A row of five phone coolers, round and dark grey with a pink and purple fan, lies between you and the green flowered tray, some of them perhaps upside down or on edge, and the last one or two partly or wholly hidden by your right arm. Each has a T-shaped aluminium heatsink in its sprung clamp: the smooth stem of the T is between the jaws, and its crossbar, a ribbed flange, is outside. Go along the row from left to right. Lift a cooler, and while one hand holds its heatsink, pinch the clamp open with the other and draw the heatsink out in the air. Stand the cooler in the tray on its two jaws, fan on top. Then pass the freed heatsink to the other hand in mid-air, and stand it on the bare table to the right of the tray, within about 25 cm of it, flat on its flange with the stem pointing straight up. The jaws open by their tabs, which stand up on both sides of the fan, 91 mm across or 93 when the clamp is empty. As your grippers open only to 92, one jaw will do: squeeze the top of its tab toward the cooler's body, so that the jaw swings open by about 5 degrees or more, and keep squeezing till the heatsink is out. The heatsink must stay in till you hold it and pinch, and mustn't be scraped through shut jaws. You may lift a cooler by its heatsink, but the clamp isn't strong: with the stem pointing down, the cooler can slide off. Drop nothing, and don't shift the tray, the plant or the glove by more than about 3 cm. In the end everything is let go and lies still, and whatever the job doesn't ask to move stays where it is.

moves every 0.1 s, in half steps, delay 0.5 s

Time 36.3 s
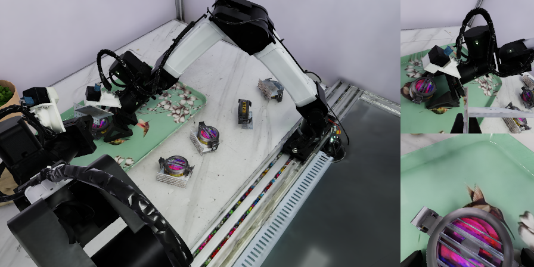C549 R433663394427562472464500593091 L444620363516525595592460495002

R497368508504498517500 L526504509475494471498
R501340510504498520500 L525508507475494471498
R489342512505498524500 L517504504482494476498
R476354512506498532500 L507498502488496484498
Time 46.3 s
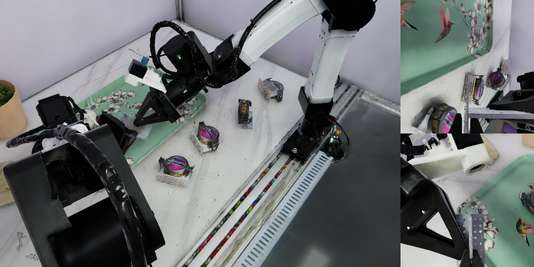C549 R465631370419546464476530592002 L465637366542557571544419540011

L476466454
R502504511500502497499 L470464450505504506500
R501506523502504496499 L472470450510510512500
R504510541503506492499 L480486459517518520500
R506512559506510489499 L482494470522522526500
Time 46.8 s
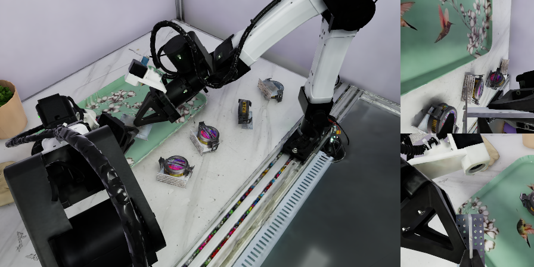C549 R465631369419545463475530592002 L465636365541557571544419539018

R507516579508512485499 L485498479526522530500
R506514587508512485499 L484500482527522532500
R505506567508508488499 L491504484521518524500
R501498568509506489499 L491506487520518523500
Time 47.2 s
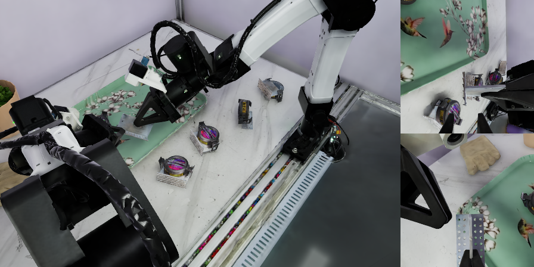C549 R465631370419545463475531592002 L458630360538556574549420535018

R500498571509506489499 L492506488521516521500
R501500581509508487499 L491508487521516521500
R503510590510510484499 L490510485521516521500
R505516588508508482499 L488508486522516523500
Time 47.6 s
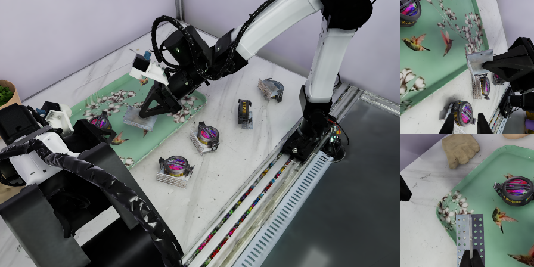C549 R467635382420552470484530594002 L454629357536552577563426521018

R506518587509508479499 L487508488522516523500
R508518588509508479499 L490510488524516522500
R509516587509508479499 L490512488524516522500
R511516586509508479499 L490516488523516520500
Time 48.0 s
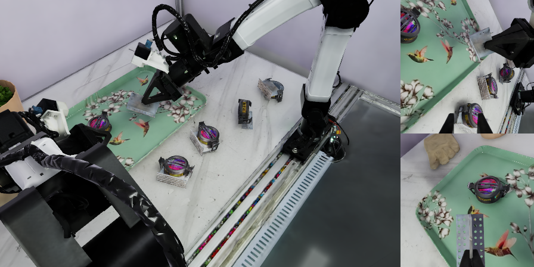C549 R467635394420556477491527596002 L452628356535548580573433509018

R512518587509508479499 L488516489521518521500
R513518589509508479499 L488516489520518520500
R513518589509510479499 L490516488521518519500
R513520592507510478499 L488512489523516520500
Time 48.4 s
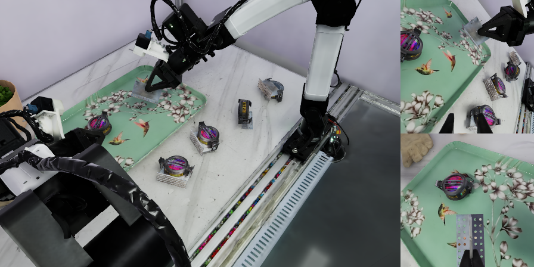C549 R467637409424563484500524597002 L449627355533543584582444497018

R514520593507510478499 L487510491524516522500
R516520595509512477499 L488510489524516522500
R519522595509512477499 L488510489523516520500
R519522592510512475499 L488510489523516520500
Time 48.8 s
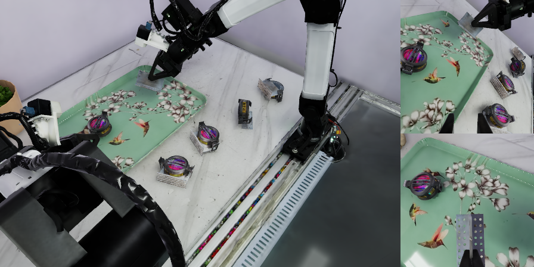C549 R467639423427568491507520598002 L446627354534538586588456485018

R520522594509512477499 L487506491523518520500
R523522594507514475499 L485504492525518520500
R523522594507514475499 L484500490524516519500
R523522591508514472499 L490504488523516517500
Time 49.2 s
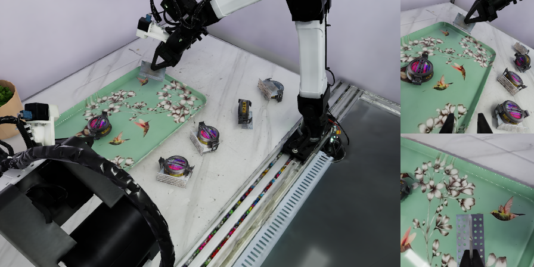C549 R467641438432573498514516598002 L443627353534533588592470475018

R525522590508514472499 L491504487522516516500
R527524590506514474499 L492504488522516513500
R530524577505512475499 L495506488518514508500
R530534569503512476499 L497506487515512505500
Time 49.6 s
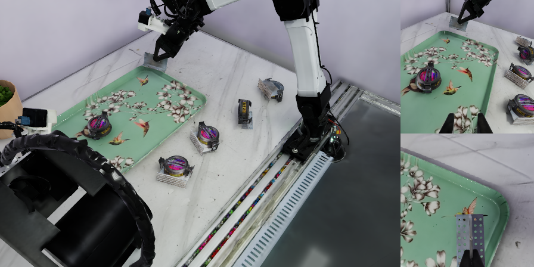C549 R467644453437577505521511597002 L440627353536528589593487466018

R530540559503510476499 L500506487514510504500
R525538547503508479499 L500506487513508500500
R523542530501506483499 L502506487509508495500
R523538517501504486499 L504508489506506492500
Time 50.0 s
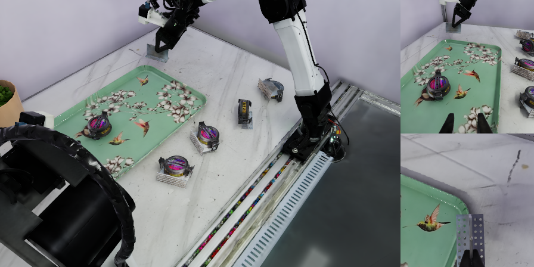C549 R467645466442581512528506596002 L437627352538524589592502460018

R519536510501502489499 L504506489505504490500
R516536510499502490499 L506508489505504488500
R517536507499502490499 L505508490504502486500
R518538506499502490499 L503508492501502483500
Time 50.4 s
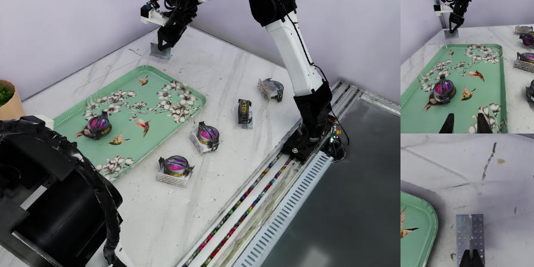C549 R468651476449584517533501594002 L435627351541521589588515456018

R520536504499502490499 L503508492498500483500
R518536506499502490499 L503508492498500483500
R518538506499502490499 L503506492500500484500
R518536506499502490499 L503502495501500489500
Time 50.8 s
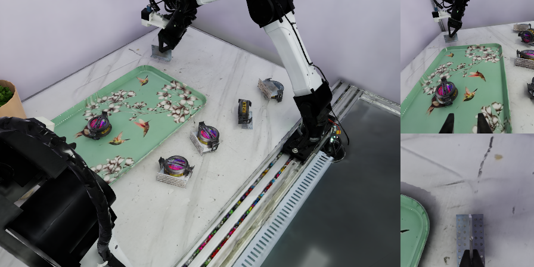C549 R468653477450585517533500594002 L435627351542520588586521454018

R520530504499502490499 L503500497499500493500
R520524504499502490499
R520520504499502490499
R520520504499502490499
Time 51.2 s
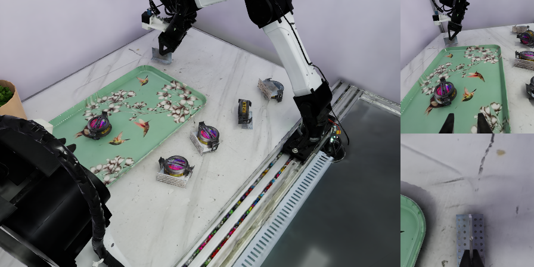C549 R468656477450585517533500594002 L435627350543518588587518454018

R520520504499502490499
R518518503498502491499
R516514500499502493499
R514512498498502494499
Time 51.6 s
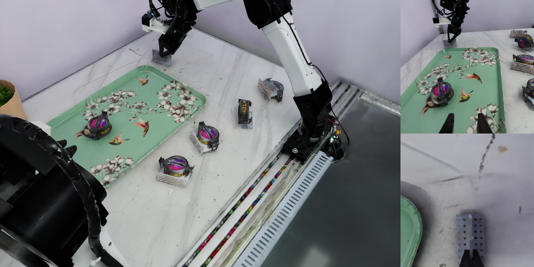C549 R468658478450585517533500594002 L435628350544517588587515454018

R514512498498502494499
R511512498498502494499
R511512498498500494499
R510512496498500494499
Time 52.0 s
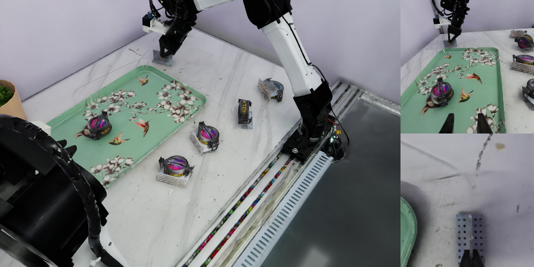C549 R469659478451585518534499594002 L435628350544517588587515454018

R510512496498500494499
R506508498497500497529
R504502499499500498529
R499498498498500501520
R484484500502498506500
R476470500504498510500
R476460500504498510500
R476446497504498510500
R475430498505498512500
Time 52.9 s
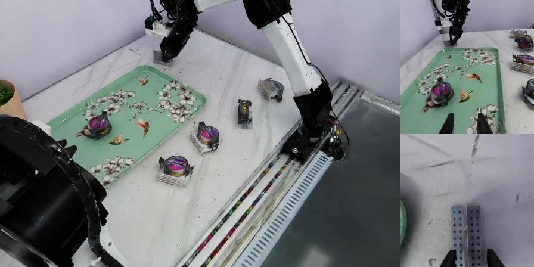C549 R472661479455588518535499594030 L435628350544517588587514454018

R474406501505496515500
R471384504507496518500
R471364491510492518500
R475352477512488516500
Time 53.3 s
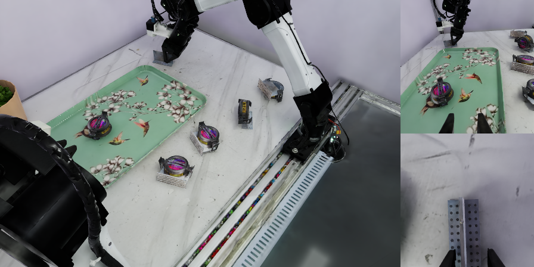C549 R474662478458589517535499594030 L435628350544517588588514454018

R477350451513480515500
R472368461514482517500
R473380444515476514500
R473406444510478512500
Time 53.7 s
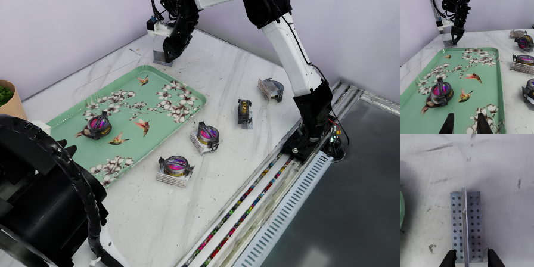C549 R475661477460591515535500594030 L435628350544517588588514454018

R478418426509472508540
R482420412510468505540
R485420410510466505540
R484418405511464506523
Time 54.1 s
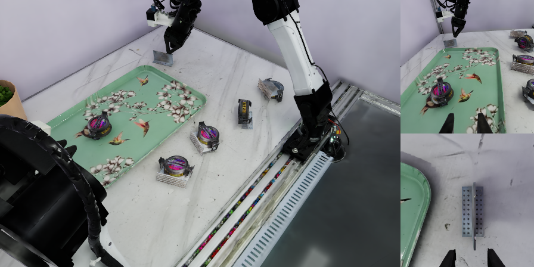C549 R477649474460590515531498595030 L435628350544517588588514454018

R486420404512464505514
R489426401512464505500
R489430399511464504500
R490434397510462505500
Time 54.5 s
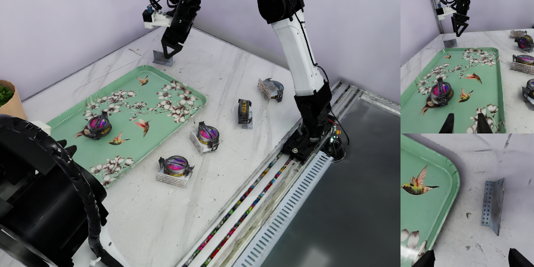C549 R477645464462592511519496598074 L435628350544517588588514454018

R492436399510464505500
R493440397508464503500
R493442397508464503500
R495446399508464503500
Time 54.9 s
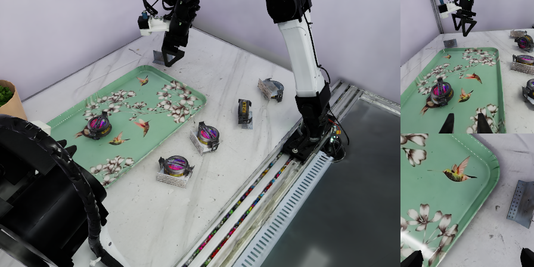C549 R478641450465594507502493600092 L435628350544517588588514454018

R499450398507464502500
R500452397507464502500
R499454398507464502500
R502456398507464502500
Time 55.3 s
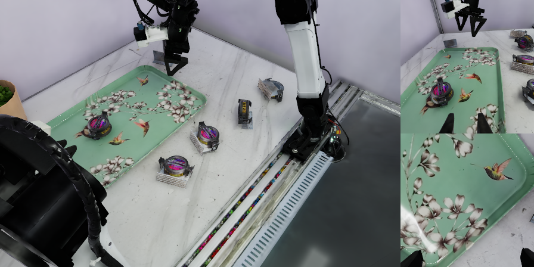C549 R479638436470595504483491598092 L435628350544517588588514454018

R502458398505466503500
R503460400504466502500
R505464398504466502500
R505466395504466502500
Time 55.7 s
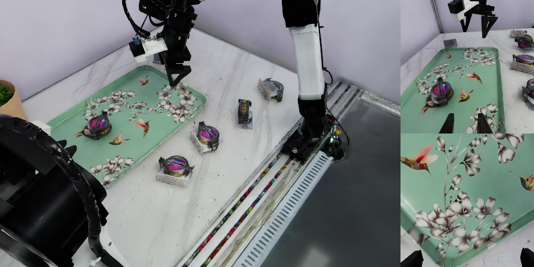C549 R479637422475597501465490593092 L435628350544517588588514454018

R505466398504468502500
R505468398501468502500
R505472398501468502500
R502474401501468502500
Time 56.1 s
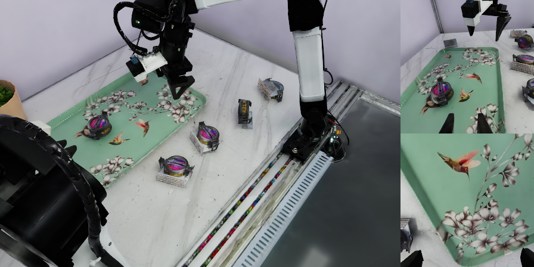C549 R481637407481598500448490585092 L435628350544517588588514454018

R499478398502466499500
R496482398502466499500
R496490398500468497500
R502496398500468494500
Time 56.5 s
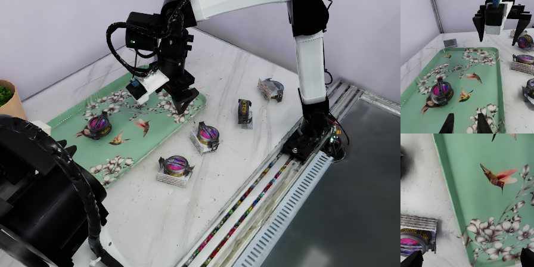C549 R483638393487599500434491574092 L435628350544517588588514454018

R502498398500468494500
R502496401499468496500
R504500404499470496500
R504500412499474496500
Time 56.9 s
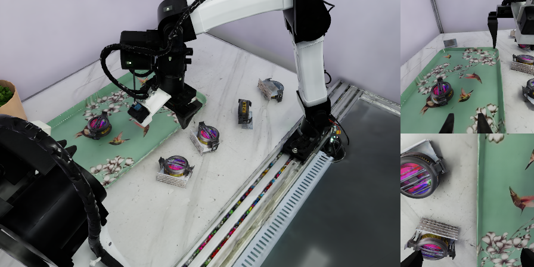C549 R484637380490600501423492563092 L435628350544517588588514454018

R503498421499476498500
R502494435497482500500
R501498452496486501500
R499502462494492502500
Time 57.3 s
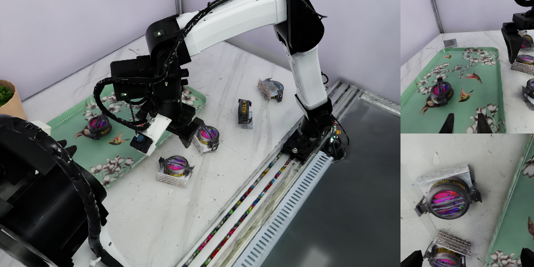C549 R485641365497600503412496547092 L435628350544517588588514454018

R497504469494494502500
R497506469494494502500
R498508467494494502500
R500510466494494502500
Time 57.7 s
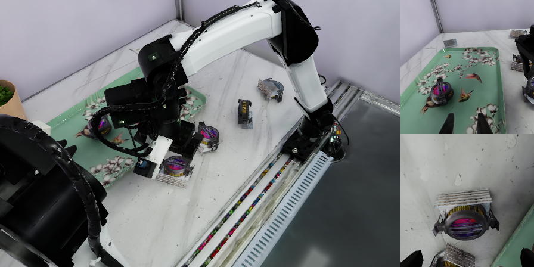C549 R486644355500600505407498537092 L435628350544517588588514454018

R501510467494494502500
R501510467494494502500
R501504470494494505500
R499498472494496505500
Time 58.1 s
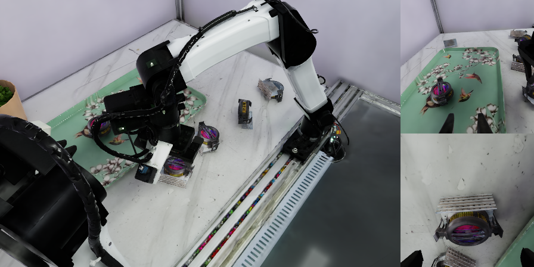C549 R486646354501600505406499535092 L435628350544517588588514454018

R498494473494496505500
R496488474494496505500
R498488473493496504500
R498488473493496504500
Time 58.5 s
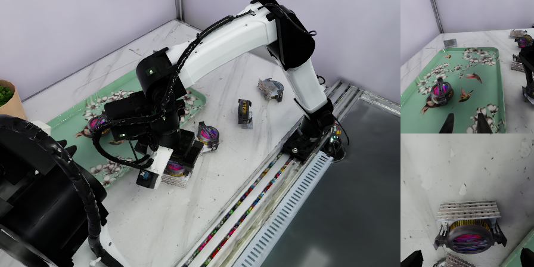C549 R486649353502600505406500534092 L435628350544517588588514454018

R498488476493498504500
R497488481493498504500
R495488488494500502500
R495488491
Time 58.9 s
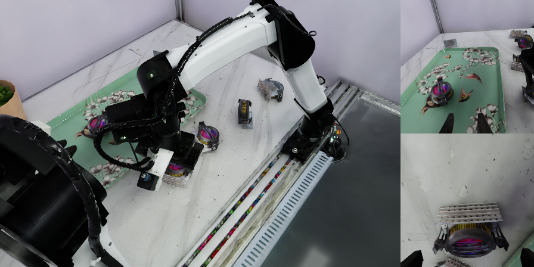C549 R486650353502600506406500534092 L435628350544517588587514454018

R495490494
R500494497
hold
hold
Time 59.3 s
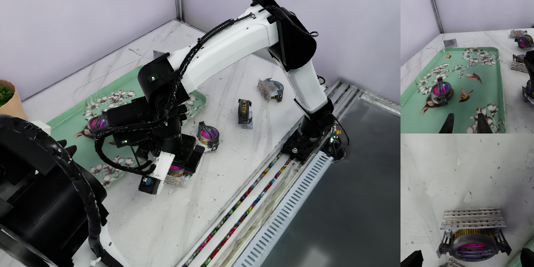C549 R487650351501600505405500532092 L435628350544517588587514454018

hold
R501504502
R501510502
R501524502500498500500
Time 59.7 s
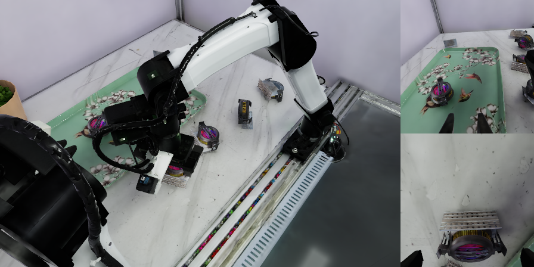C549 R486649350500600503405499532092 L435628350544517588587514454018

R503538503
R504552502502496499500
R501556502
R498558501
R498562501
R498558501
R500552503
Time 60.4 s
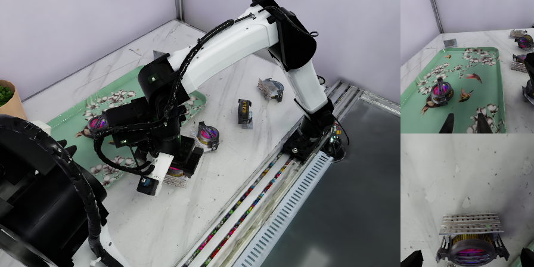C549 R486651350500600503405499532092 L435628350544517588587514454018

R501540502
R503530503
R507526505
R508526506
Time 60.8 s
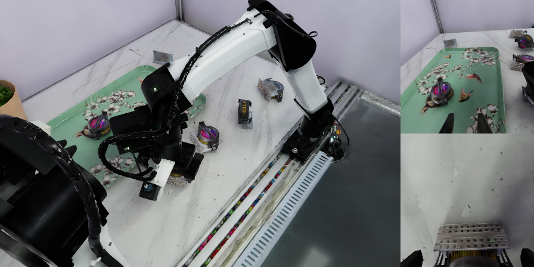C549 R486657350499600502405498531092 L435628350544517588587514454018

R510526505503496495495
R510526505503496495495
R507522505
R505514503
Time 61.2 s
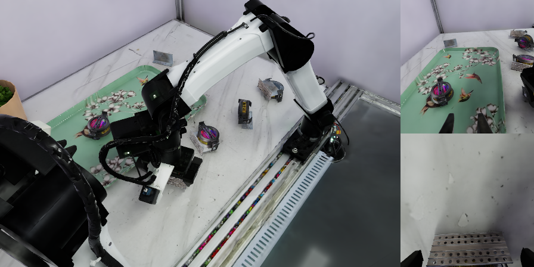C549 R485659349498600502405497531092 L435628350544517588587514454018

R501506502
hold
R498498501500500500460
R501498502500500500460
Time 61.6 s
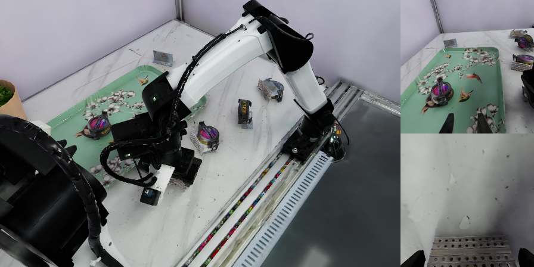C549 R486661350499600502405499530087 L435628350544517588587514454018

R501498502500500500460
R501498502500500500460
R501498502500500500460
hold
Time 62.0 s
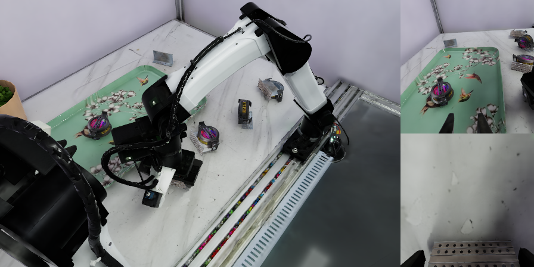C549 R486663350500600503404499529081 L435628350544517588587514454018

hold
R501488502
R501478502
R501456502
